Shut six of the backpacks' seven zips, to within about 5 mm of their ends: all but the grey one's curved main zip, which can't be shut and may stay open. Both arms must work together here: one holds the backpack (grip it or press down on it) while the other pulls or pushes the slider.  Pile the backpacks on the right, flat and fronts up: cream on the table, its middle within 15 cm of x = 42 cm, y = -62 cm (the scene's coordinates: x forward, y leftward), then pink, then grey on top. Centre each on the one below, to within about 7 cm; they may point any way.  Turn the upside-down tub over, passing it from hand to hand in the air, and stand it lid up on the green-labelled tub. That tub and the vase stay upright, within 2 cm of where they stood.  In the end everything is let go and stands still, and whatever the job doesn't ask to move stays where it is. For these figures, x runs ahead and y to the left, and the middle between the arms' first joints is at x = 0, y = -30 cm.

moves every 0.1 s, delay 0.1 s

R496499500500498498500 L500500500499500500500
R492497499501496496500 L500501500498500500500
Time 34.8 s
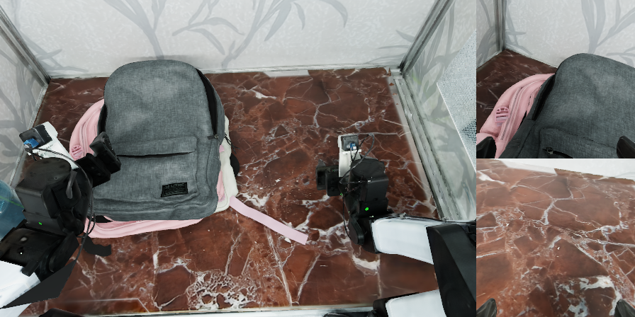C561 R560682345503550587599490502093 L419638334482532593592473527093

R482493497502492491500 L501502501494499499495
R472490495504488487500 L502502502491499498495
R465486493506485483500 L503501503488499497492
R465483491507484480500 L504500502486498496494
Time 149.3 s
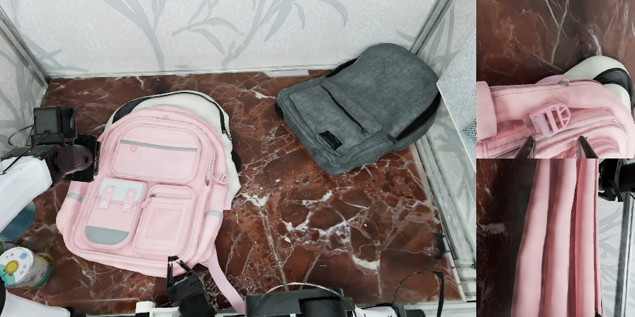C561 R465682286455510589498400510042 L407675348491584554518448583031

L496499507503518522500
L496499507503517523500
L496498508503517523495
L496496509504517523495
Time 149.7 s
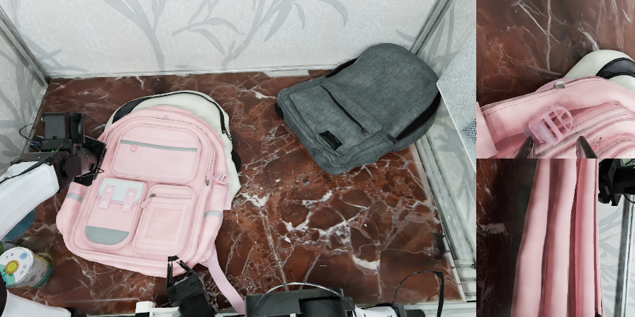C561 R465682286455510589498400510042 L407677348485581557543454578030

L495496509504518523500
L496497509504518523500
L496495509504518522500
L497494510505518522500
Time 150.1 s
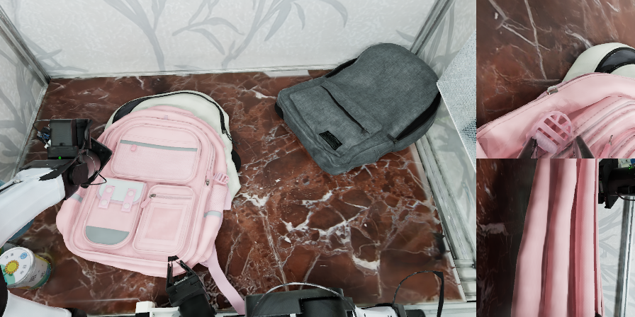C561 R465682286455510589498400510042 L407678349480577560565464567027

L497494511505518522500
L498493511505518522500
L499493512505518522500
L499493511505518522500
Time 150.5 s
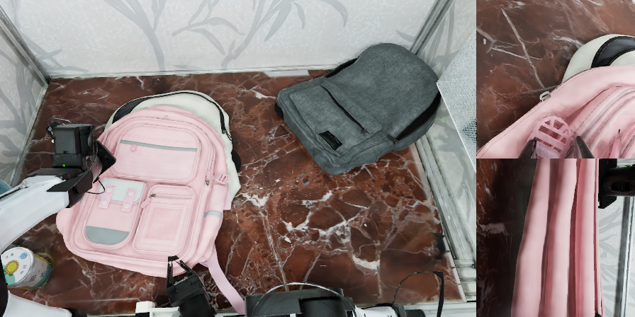C561 R465682286455510589498400510042 L406678351478572565582477553027

L499494510505515519500
L499494510505512516500
L499493509504508511500
L500494508504504507500
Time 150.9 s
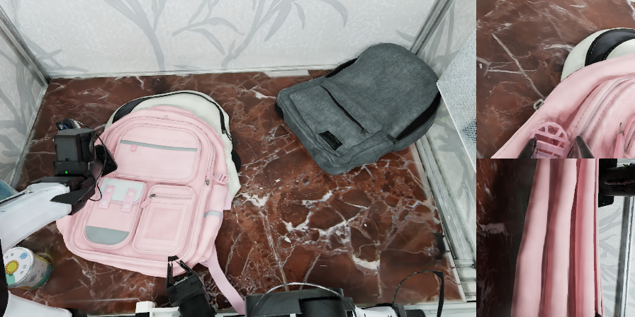C561 R465682286455510589498400510042 L406677352476568570591490541027

L500496506503502504500
L500497505502501503500
L500498504
L500499504
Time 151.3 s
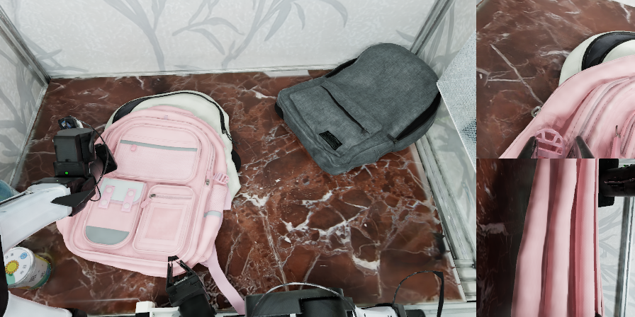C561 R465682286455510589498400510042 L407677353476566571592492539027

L500499504
L500500503
L500501502
L500502501
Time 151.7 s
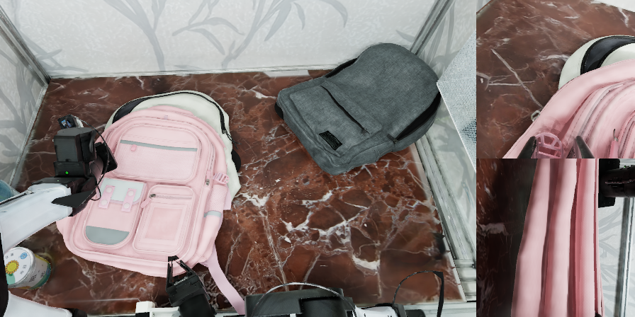C561 R465682286455510589498400510042 L406676353475565572592492539027

L500502501
hold
hold
hold
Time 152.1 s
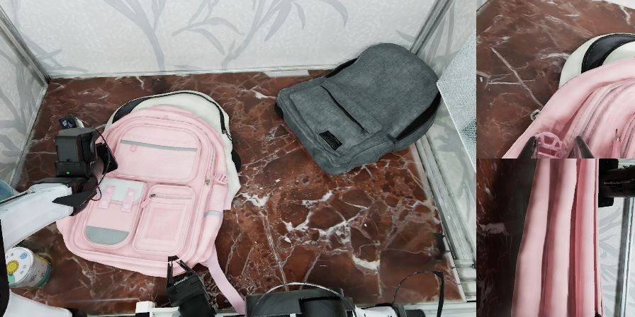C561 R465682286455510589498400510042 L406677353475565572592493539027

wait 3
L501502501
L501506501
L502511501
L502514500
L503515499
L502513497
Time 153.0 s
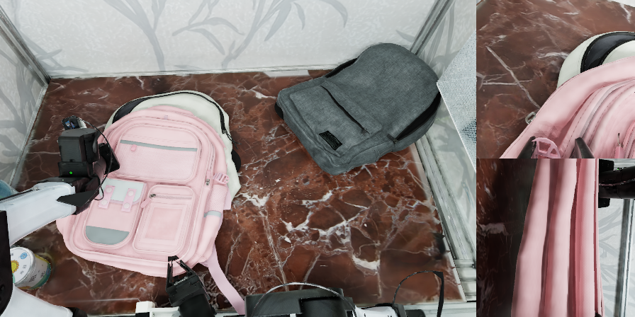C561 R465682286455510589498400510042 L407679355475565572592493539027

L502514495
L503517494
L503519493
L504520492497501498500
